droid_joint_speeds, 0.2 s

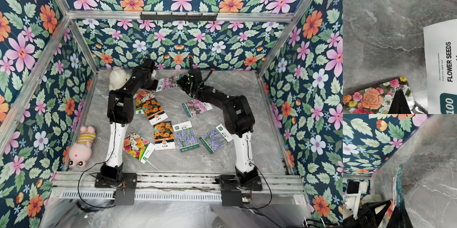R joints 27 128 93 5 -9 63, 546 0 120, 69 52 -51, -15 -58 -80, 3. L joints -14 141 123 -50 0 0, 550 169 50, 36 -8 -93, -24 -97 -1, 0. Camera -150 37 948, 50 0 -87, 2 -100 0

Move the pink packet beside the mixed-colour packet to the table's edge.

[-0.02, 0.03, 0.04, -0.03, -0.02, -0.01, 1.00, 0.00, 0.05, 0.03, -0.01, 0.01, 0.01, 1.00]
